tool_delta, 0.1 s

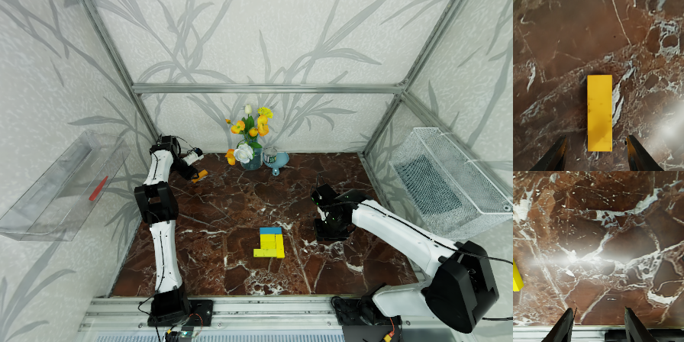R 247 696 264, 0 100 0, 100 0 0, 50. L -316 749 609, 28 91 30, 72 1 -69, 56. Camera 796, 0 77 64, 100 0 0

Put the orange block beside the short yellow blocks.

R500500500500500500499 L502503503499501500499
